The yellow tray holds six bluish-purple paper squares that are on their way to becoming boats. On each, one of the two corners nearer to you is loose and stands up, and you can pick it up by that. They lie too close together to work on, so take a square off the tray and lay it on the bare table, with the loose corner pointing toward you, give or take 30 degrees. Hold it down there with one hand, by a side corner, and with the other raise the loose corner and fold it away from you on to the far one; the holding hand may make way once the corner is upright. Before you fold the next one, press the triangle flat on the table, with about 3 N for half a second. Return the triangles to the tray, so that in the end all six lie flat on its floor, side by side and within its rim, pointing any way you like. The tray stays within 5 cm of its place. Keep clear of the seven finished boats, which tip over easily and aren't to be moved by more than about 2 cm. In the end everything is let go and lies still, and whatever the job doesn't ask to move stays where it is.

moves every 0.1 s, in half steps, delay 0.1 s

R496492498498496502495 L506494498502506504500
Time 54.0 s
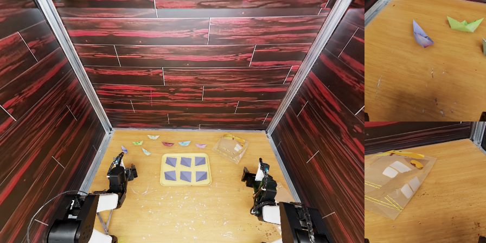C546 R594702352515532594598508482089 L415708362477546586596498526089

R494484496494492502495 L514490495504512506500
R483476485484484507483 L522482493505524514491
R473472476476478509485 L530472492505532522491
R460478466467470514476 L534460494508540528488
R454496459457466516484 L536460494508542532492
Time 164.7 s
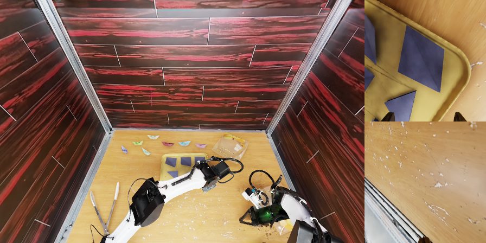C546 R561705293427569498569572508000 L526706344499587549544544422045

L548460493553462487495
L530468494546466491500
L518476503540470494500
L509480510534474494500
L507484514530478496500
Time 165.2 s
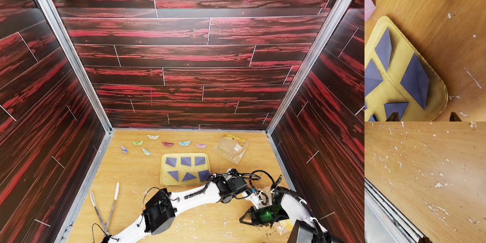C546 R561705293427569499569572508000 L537704341495572569558559444039

L501482510522484497500
L498484508516488497500
L494484506512492497500
L497488510512494497500
L497492512510496497500
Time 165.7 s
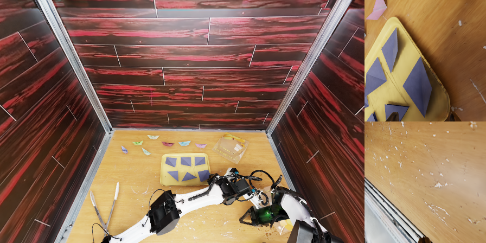C546 R561705293427569499569572508000 L538705343490567574561562452039

L497496512510496497500
L497498510508496498500
L496494506508496500500
L496492506508496500500
L496492506508496500500
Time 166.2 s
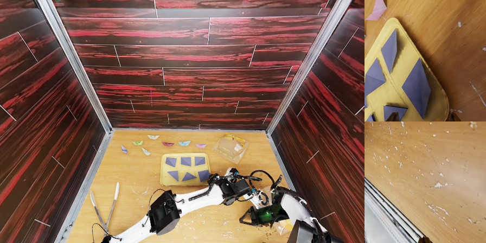C546 R561705293427569498569572508000 L538706343490567574562562452039

L496488506508496498500
L498486506510496497500
L498486506508498498500
L498488504506498498500
L498492500
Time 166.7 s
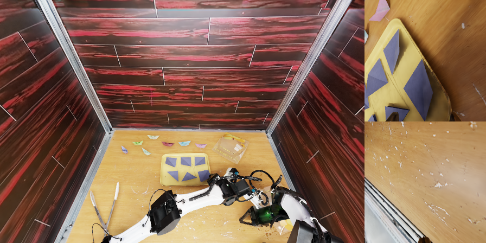C546 R561705293427569499569572508000 L538706344489565576562564454039

L500488500
L500488500
L500488500
L500488498
L502486498
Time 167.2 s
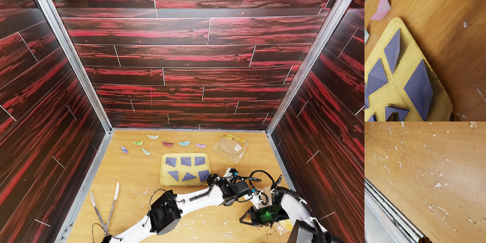C546 R561705293427569499569572508000 L537707344488564576562565455039

L502484500
L502484500
L502486502
L502492500
hold
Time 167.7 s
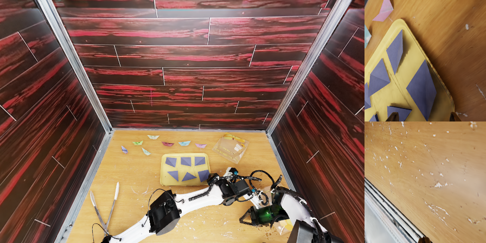C546 R561705293427569499569572508000 L537705344489564576563564455039

hold
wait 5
L498516508500496498494
L497528514500492496494
L499528514500492498500
L497538520
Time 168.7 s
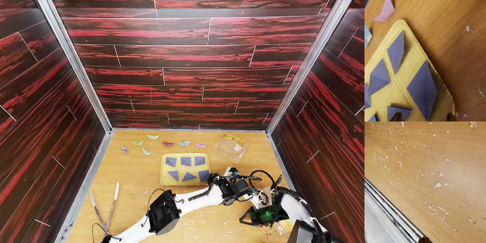C546 R561705293427569499569572508000 L538704344490563577564563456033

L493548522498496504500
L487560523496498508500
L487564521497498510500
L487568519495500512500
L489564513495500514500
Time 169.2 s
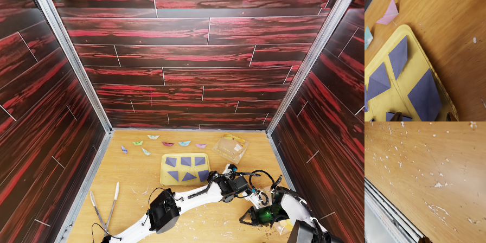C546 R561705293427569499569572508000 L538705348490563577568561459033

L489562513495502514500
L489560515495502512500
L489554517497502510500
L489552513495500510500
L488550509495500512500
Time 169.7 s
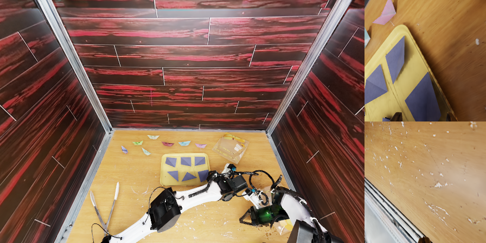C546 R561705293428569499569572508000 L538707350490563577567562459033

L490546505495502510500
L492544502495502510500
L492542502495502510500
L490542503495502510500
L490540503495500510500
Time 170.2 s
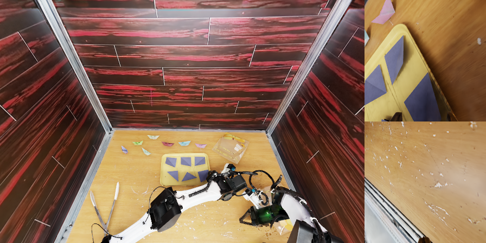C546 R561705293428569499569572508000 L537709350489563577567562459033

L492532500496500508500
L496520498
hold
L502494498
L502494498
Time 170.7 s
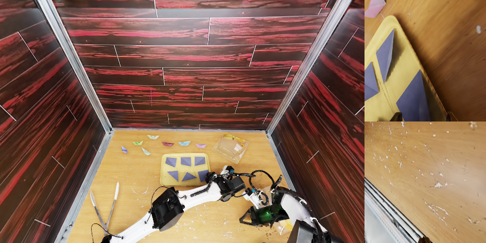C546 R561705293428569499569572508000 L536714351486563576564564458033

L502494498
L502494498
L502494498
L502494500
L502494500
L502494498
L502494500
L502496500
L502494500
L502496500
L502496500
L500496500
L500496500
L494500504
L490502509
L485506511
L483502513500502498500
L481504517
L483502519
L489498519
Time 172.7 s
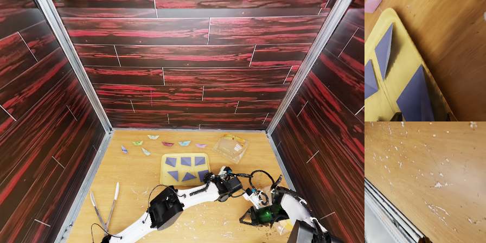C546 R561705293428569499569572508000 L533716351486564576562565457033

L495496512
L498492508
L498492506
L498492506
L498492506500502496472
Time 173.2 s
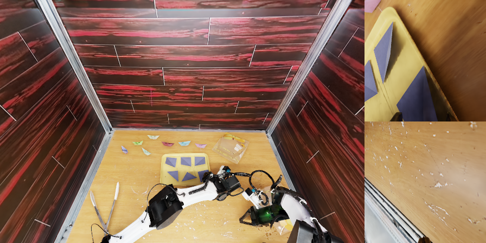C546 R561705293428569499569572508000 L532717352486564576563565457033

L498492506500502496472
L496490506500500496487
L500486508
L500492504
L500496500
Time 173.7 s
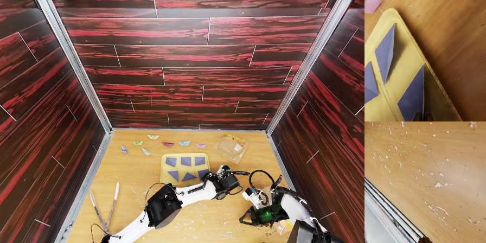C546 R561705293428569499569572508000 L532716353488564576564564456001

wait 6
L508482498502500498500
L514466495504500494500
L514466495504500494500
L512470497504500494500
L508482500
L506490498
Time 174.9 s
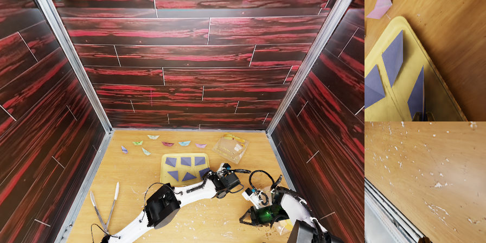C546 R561705293428569499569572508000 L533713354489564576565562457001

L506494498
L504494498
L504496498
L504498498
L504498498
